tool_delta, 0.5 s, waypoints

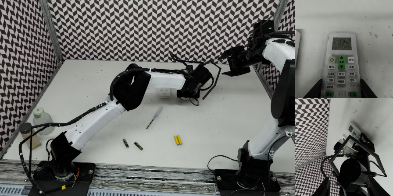R 296 475 738, -43 67 61, 28 74 -61, 52. L 190 685 832, 8 68 72, 100 -1 -9, 53. Camera 707, 0 66 75, 100 0 0

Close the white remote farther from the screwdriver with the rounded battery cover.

R500500500500500500499 L498493508504505500459
